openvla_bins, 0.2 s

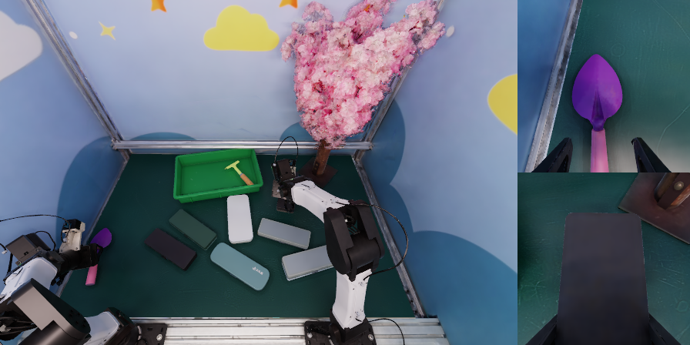R 119 72 902, 15 8 99, 98 14 -16, 68. L -560 262 739, -13 9 99, 98 -13 14, 59. Camera 808, 1 -65 -76

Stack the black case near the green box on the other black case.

110 124 112 130 115 117 138 128 128 128 128 128 128 162
